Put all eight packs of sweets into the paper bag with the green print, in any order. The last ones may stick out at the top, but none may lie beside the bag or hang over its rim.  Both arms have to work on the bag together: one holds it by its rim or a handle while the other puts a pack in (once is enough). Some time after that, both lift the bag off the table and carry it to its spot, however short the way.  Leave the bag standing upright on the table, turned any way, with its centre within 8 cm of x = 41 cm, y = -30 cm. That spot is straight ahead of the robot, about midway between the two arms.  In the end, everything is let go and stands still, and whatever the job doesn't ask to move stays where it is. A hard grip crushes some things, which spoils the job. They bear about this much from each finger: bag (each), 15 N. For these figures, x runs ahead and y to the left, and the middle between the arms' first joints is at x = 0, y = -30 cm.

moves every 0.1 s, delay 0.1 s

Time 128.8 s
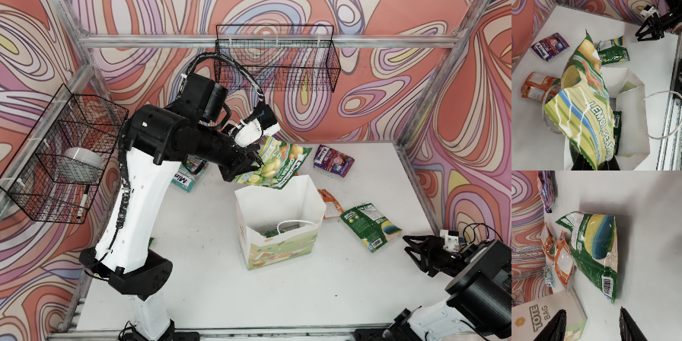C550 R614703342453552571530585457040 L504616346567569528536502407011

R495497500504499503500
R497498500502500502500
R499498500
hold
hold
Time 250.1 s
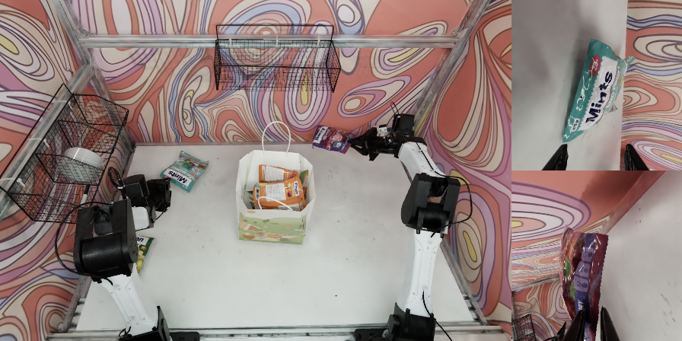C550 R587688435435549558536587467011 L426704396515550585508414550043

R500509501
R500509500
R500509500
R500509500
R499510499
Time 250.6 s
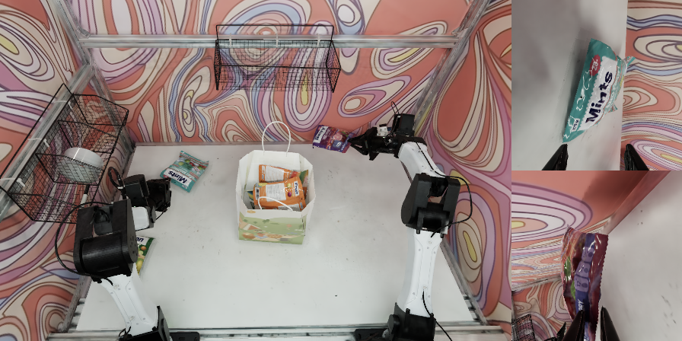C550 R588688435435548558537588468011 L426704396515550585508414550043

R499510499
R499510499
R500509499
R499509499
R499508499
R500508499
R500508499
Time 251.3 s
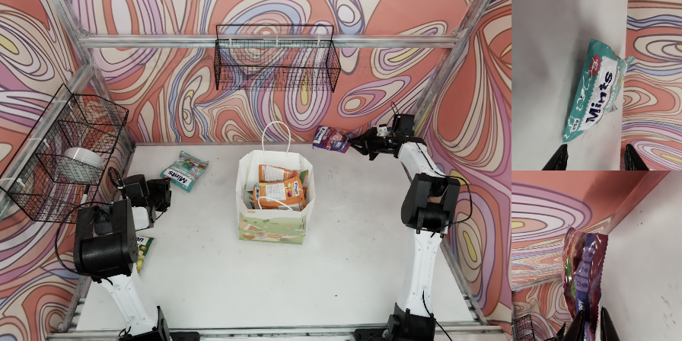C550 R588688435435548558537588468011 L426704396515550585508414550043

R500506499
R500502499
hold
R500498500
R500498500
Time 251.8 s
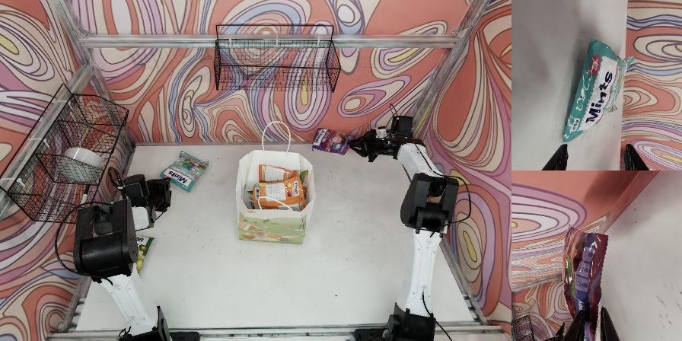C550 R587690435435549558536587467011 L426704396515550585508414550043

R500486491502497496500 L506498505499494500500
R501473483505494493500 L511496510499489500500
R501461475507492490500 L515494514498485500500
R501459479507493491500 L510494511499487500500
R501444477511493490500 L505495508499484500500
R501438475513492488500 L503499505497482499500
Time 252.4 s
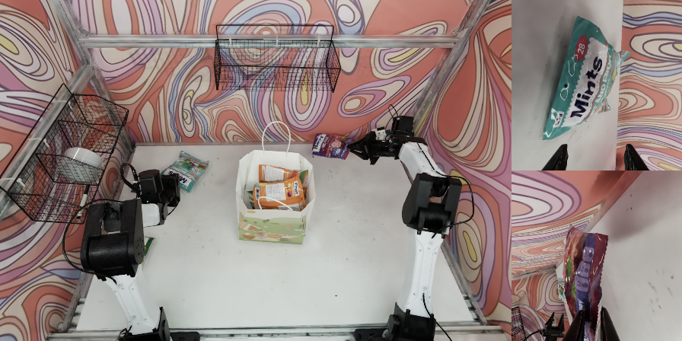C550 R587689430434553553544585470011 L432702400508551586504414551043

R502436470513491487500 L506499506497479499500
R503448476511493490500 L506499505498484500500
R503451474510493490500 L505502503498483500500
R503454471509493489500 L503507499496481500500
R502452466509492487500 L505508499496479500500
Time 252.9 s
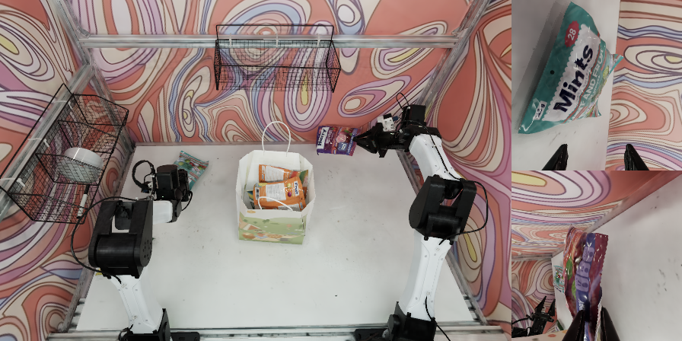C550 R587674423435554553555582484011 L437700403494550586495414550043

R500445462511491486500 L510509498497479501500
R499441460513490486500 L509510496497478501500
R499442460513490486500 L506511493497476501500
R498446460513490487500 L505511490498476502500
R497449460512490487500 L505510488499475503500
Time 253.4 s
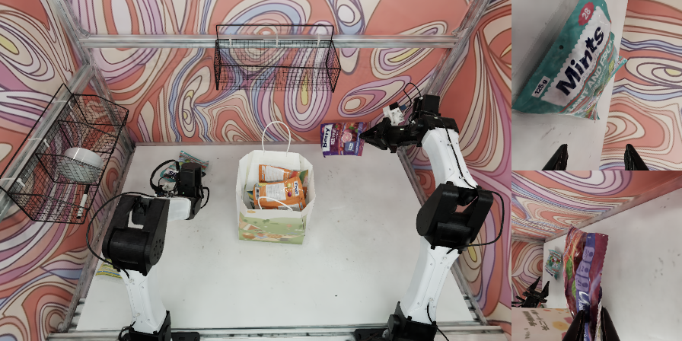C550 R586660412437557553567574501011 L445701405476551583485414548043

R497451460512491487500 L504511487499476503500
R495450459512491487500 L497510488498481503500
R493448459514490486500 L491508489498486503500
R491449460514490487500 L488506490497491503500
R489449460514490487500 L489506492497493503500
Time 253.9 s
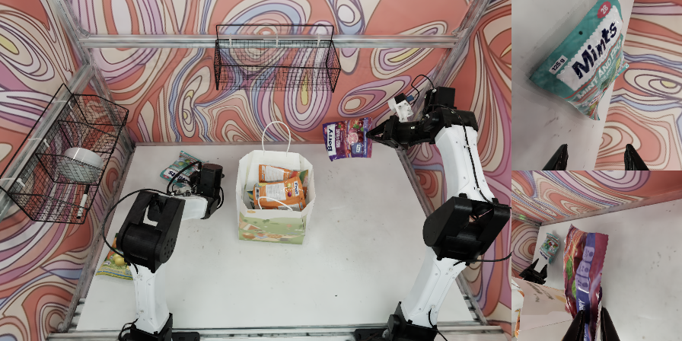C550 R585647401439559552576563517011 L450702403462549579477413543043

R486451459514489487500 L492507493496495503500
R483455460513489488500 L493507493496496503500
R479456459514489488500 L494506495497497503500
R477457459514489488500 L496505496498498502500
R479460463513490489500 L498503498
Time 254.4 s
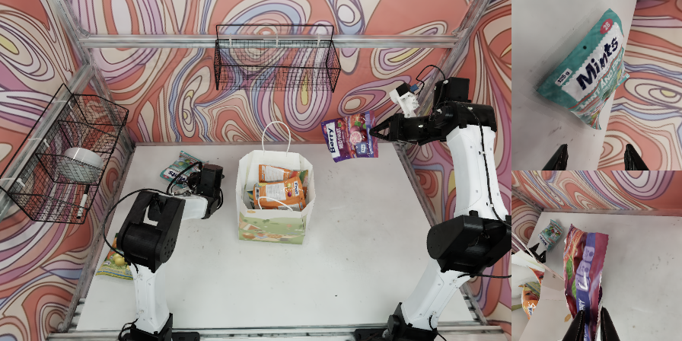C550 R580634390440560553580549535011 L447703402457549576477413544043

R476460464514489489500 L500502499
R475462465515489489500
R477466467513490490500
R474465467514490490500
R472464469516490489500
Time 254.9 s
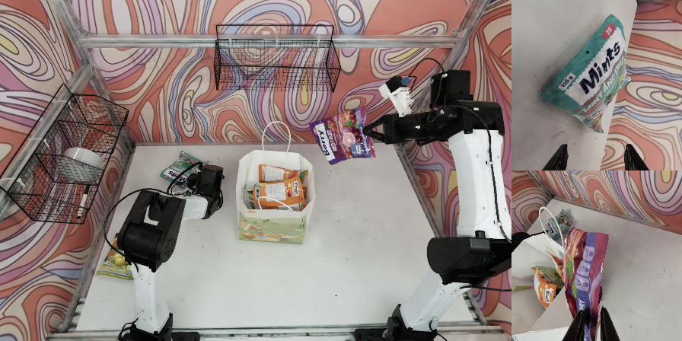C550 R570624381439559553578533552011 L447704402456549575478413544043

R475468472514492490500
R473468473515491490500
R472468476516491490500
R476472479515493492500
R473473480516492491500
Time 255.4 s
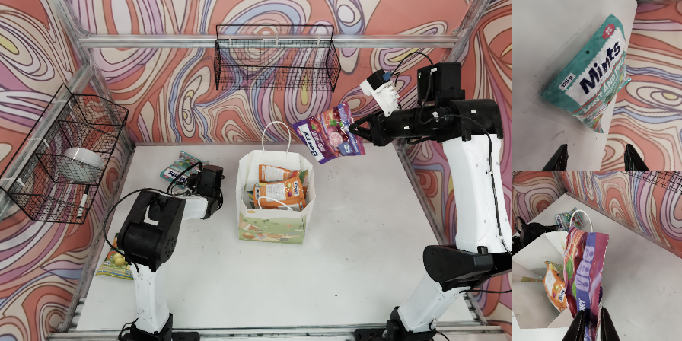C550 R557615373438558553572516568011 L447704402456549575478413544043

R472473483517492491500
R476474486516493492500
R472478487515492491500
R470488491513492490500
R473496494510493490500
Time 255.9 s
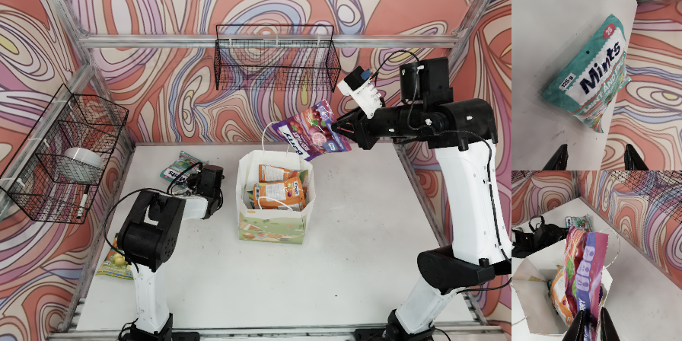C550 R544608367435554553562497578011 L447704401456549575478413544043

R474505493507493489500
R479506493506494489500
R480505491506494490500
R488501493505497493500
R493501494504498493500
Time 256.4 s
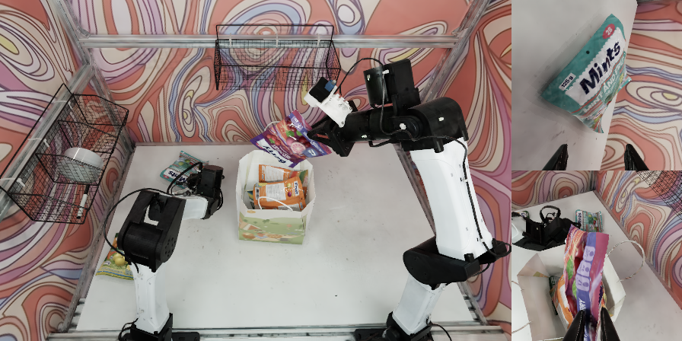C550 R531611363435559548550486586011 L447704401456549575478413544043

R495501495504499494500
R493502495503498494500
R493503494502498495500
R495503496502499496500
R496502496502499496500
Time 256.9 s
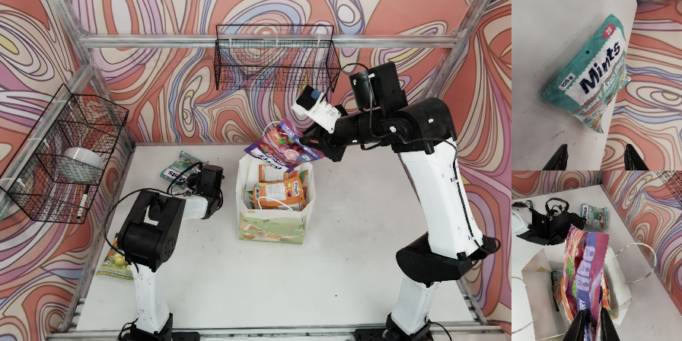C550 R527613361436563545544482588011 L447704402456549575477413544043

R496500496503499496500
R495500496503499496500
R496499497503500497500
R500498498502501498500
R502496499502501499500
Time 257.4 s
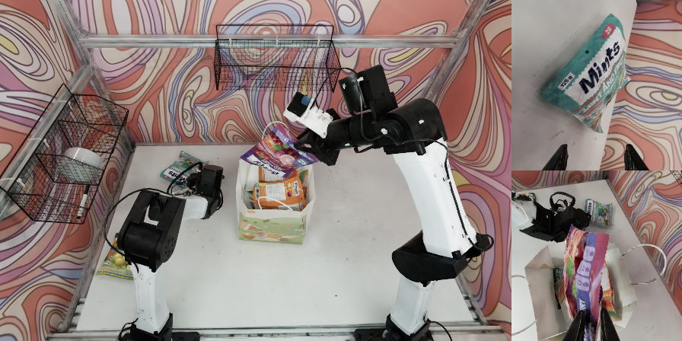C550 R524615359438565543541480589011 L447704402456549575477413544043

R503495500
R502495500503501500500
R503495500503502500500
R502495500
R502489499504501501500
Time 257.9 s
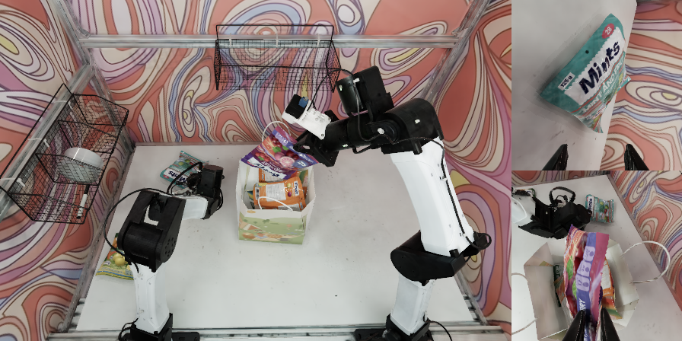C550 R524617360439567543541480589011 L447704402456549575477413544043

R502487497504500502500
R501490497503500502500
hold
R500502500
R500500500
